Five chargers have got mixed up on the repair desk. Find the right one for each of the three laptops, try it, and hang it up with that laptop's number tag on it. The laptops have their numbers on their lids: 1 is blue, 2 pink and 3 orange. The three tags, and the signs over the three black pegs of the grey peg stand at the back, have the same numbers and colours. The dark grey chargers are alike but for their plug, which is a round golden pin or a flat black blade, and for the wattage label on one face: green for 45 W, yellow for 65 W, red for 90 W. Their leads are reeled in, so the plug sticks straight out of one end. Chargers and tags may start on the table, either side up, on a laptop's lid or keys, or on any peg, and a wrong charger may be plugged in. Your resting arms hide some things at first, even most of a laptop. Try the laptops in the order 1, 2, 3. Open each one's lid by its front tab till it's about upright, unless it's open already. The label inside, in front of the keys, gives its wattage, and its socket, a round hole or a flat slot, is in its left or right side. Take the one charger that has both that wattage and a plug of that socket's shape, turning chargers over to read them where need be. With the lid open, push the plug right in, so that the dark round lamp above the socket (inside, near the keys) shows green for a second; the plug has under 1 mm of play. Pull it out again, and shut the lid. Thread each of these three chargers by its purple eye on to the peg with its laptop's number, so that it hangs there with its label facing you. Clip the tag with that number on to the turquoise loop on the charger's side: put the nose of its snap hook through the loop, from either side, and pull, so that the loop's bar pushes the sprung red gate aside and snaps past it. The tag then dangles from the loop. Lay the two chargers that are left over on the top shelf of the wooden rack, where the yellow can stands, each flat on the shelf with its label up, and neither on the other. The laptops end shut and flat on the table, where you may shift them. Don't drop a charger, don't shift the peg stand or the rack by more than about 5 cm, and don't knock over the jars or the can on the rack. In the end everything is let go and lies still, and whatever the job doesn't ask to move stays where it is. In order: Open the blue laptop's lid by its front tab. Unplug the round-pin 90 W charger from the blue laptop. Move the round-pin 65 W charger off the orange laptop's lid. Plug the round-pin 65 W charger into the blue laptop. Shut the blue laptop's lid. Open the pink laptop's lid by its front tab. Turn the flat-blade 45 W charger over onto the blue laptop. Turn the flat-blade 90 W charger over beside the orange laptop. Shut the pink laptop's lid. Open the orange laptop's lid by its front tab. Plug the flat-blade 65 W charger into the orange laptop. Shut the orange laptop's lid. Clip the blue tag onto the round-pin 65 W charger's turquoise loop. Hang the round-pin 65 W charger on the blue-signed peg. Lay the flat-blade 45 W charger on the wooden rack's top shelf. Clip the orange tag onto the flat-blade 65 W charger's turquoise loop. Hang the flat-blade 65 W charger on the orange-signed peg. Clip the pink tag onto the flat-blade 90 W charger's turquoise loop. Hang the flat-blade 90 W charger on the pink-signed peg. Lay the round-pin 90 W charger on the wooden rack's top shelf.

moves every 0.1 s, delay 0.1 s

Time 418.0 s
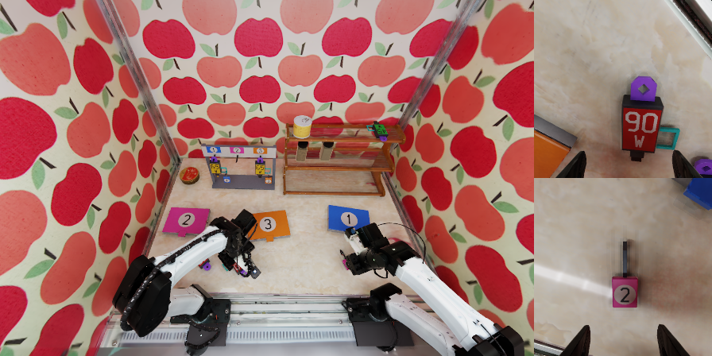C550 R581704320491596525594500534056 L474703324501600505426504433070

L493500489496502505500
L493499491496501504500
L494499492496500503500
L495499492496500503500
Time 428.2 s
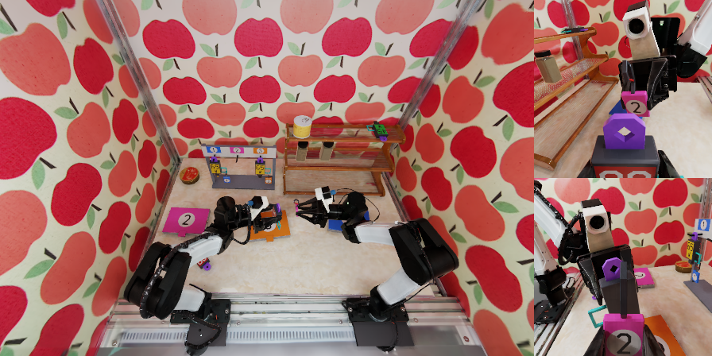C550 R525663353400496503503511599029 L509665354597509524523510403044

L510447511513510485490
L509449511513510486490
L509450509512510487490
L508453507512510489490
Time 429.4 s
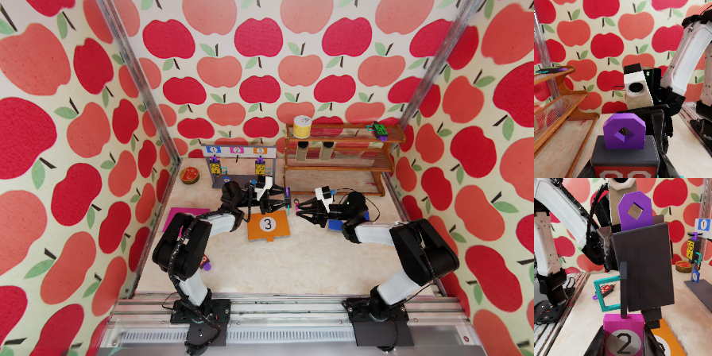C550 R525663352400496503503512599029 L518650360600492499500510401044

L502473504510502494490
L501476503509500495490
L500477502509499495490
L499478502509499495490
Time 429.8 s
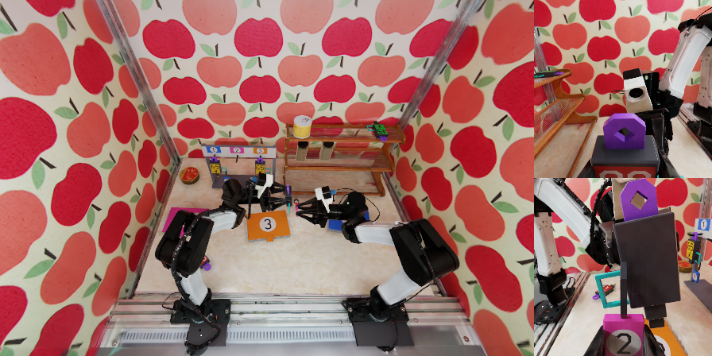C550 R525663352400496503503512599029 L518649361599491496497511401044

L499477502509498495490
L499478502509498495490
L499481502508498495490
L499486502505498496490
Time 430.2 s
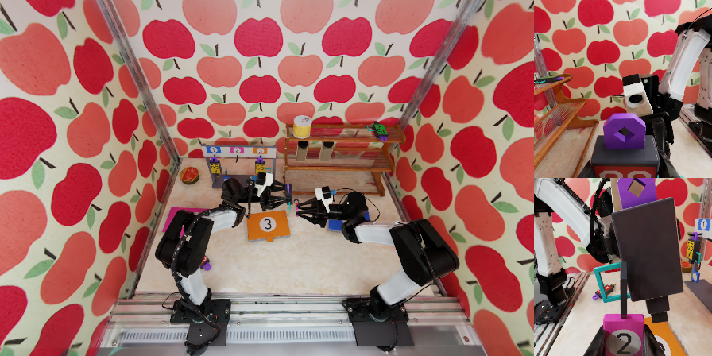C550 R525663352400496503503512599029 L519646361599489495497516401044

L499491502503498498490
L499496503
L500499503
L500499502
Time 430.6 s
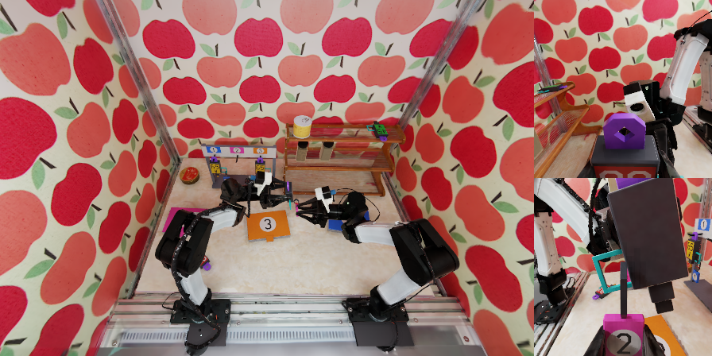C550 R525663352400496503503512599029 L518644361599487495498519402044

hold
hold
hold
hold
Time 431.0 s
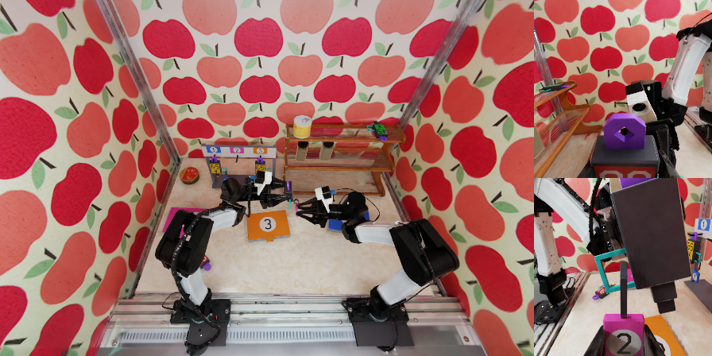C550 R525663352400496503503512599029 L519644362599487496499518402044

hold
L499498499
L499498499
L499498498
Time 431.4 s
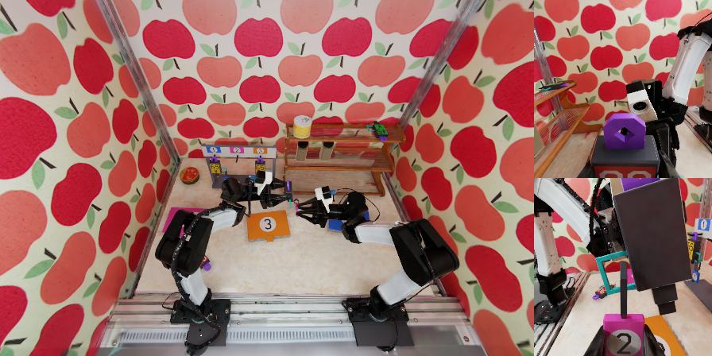C550 R525663352400496503503512599029 L519644362599487496499518402044

R498501499501500500490 L499498499
R496501498 L499498499
R493502496502501499490
R492503497
R495503499502503499490
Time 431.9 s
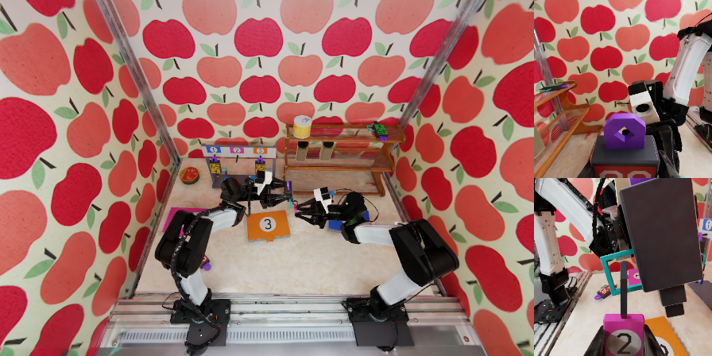C550 R523663351400496501501511599029 L518644362599487496499518402044

R496505503500503499490
R495506504499503499490
R494507504499503499490
R493507504
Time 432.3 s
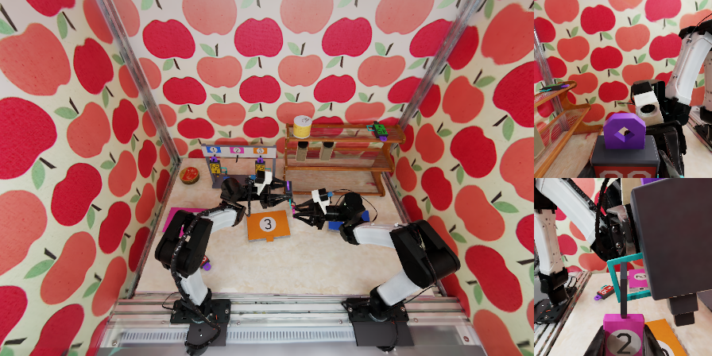C550 R521663350400496501501509600029 L518644362599487496499518402044

R495507505499503500490
R496507505
R497507505
R498507504
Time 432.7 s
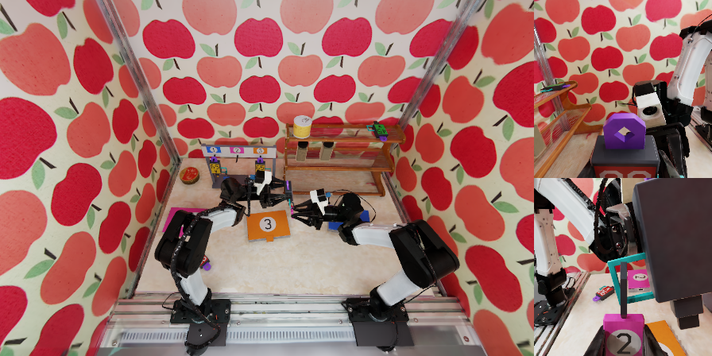C550 R521663350400496502502509600029 L518643362599487497499518402044

R498506504
R498506504
R499505504
R500503503
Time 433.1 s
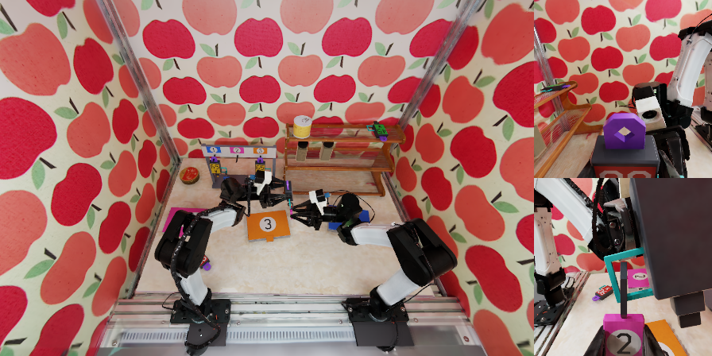C550 R520664350400496503502509600029 L518643362599487497499519402044

R500501502
R500501502
hold
hold
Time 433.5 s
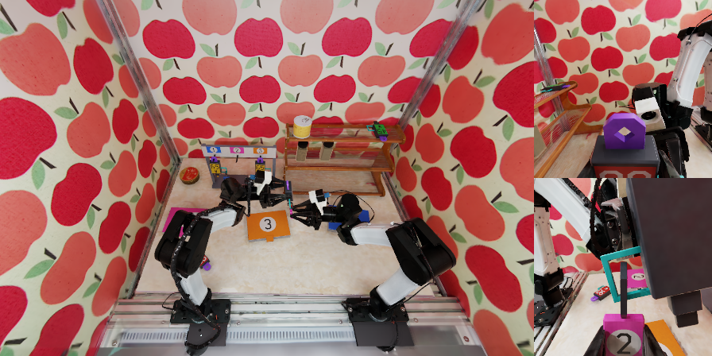C550 R520664351400496504503509600029 L518643362599487497499519402044

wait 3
R500502501501501500490
R501503502502501501490
R501504502503502502490
R501504502505503503490
R503505501505503503490
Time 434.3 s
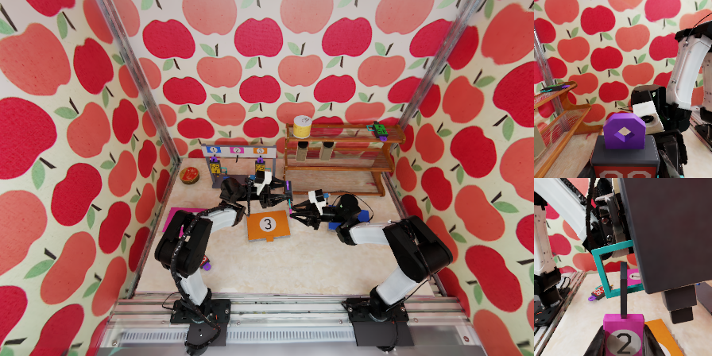C550 R520665352400496505505508600029 L518643362599487496499519402044

R505506499503502502490
R505506498
R505506497
R505508496
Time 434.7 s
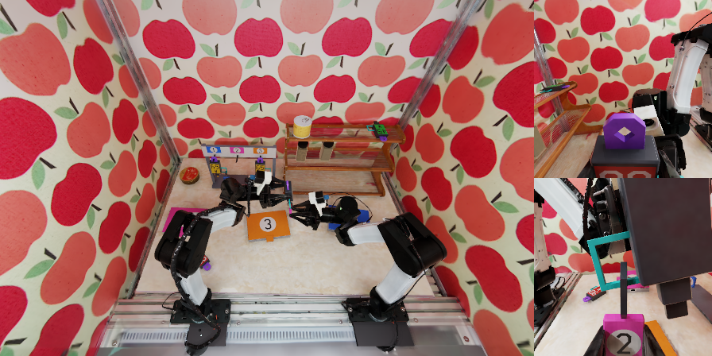C550 R520666353400493507506505600029 L518643362599487496499519402044

R505508496
R505508496
R505506496
R505506496
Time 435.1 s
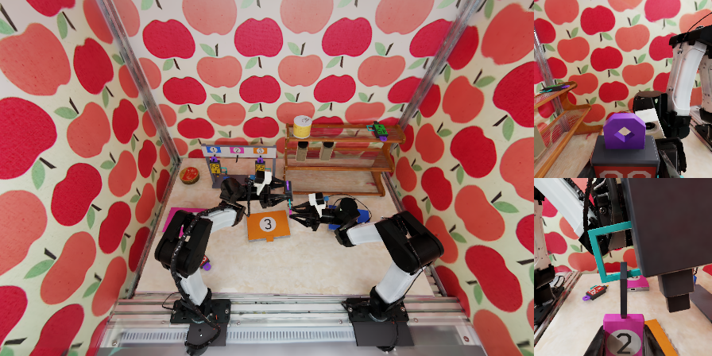C550 R520668353400493506506504600029 L518643362599487496499519402044

R505506496
R505505497
R505505497
R505505497
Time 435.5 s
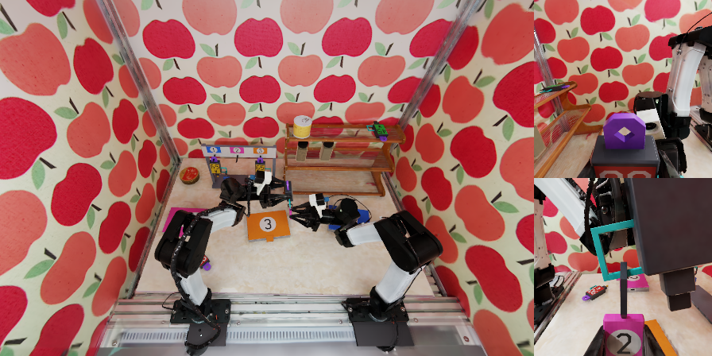C550 R520668352400493506506504600029 L518643362599487496499519402044

R505505497
R504505497
R503505498
R503504499
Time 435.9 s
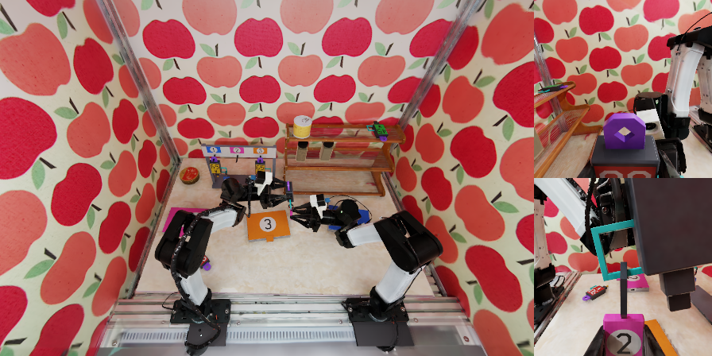C550 R520668352401492507506503600029 L519644361599487495498519402044

R502504500 L498500502
R502504500 L498499502
R502504500 L498499502
R502504501 L498499502
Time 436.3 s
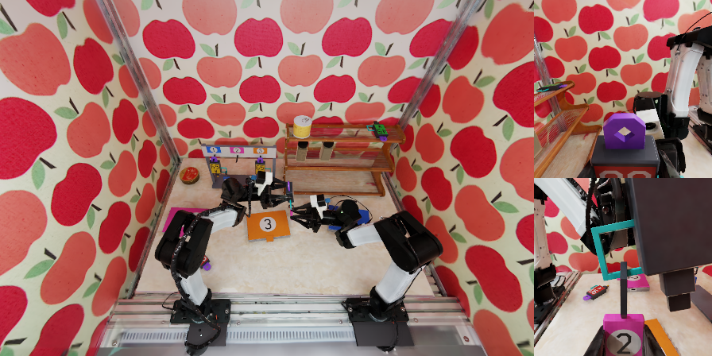C550 R521668352401492507506504600029 L519644361599488495498518402044

R501503501 L498499502
R501503501 L498499502
R501503501 L498499501
R501503501 L498499502
R501503501 L498499502
R501503501 L498499501
R501503501 L498499501
R501503501 L498499501
R501503501499501500516 L498499501
R501503501499501500516 L498499501
R501503501499500500514 L499499501
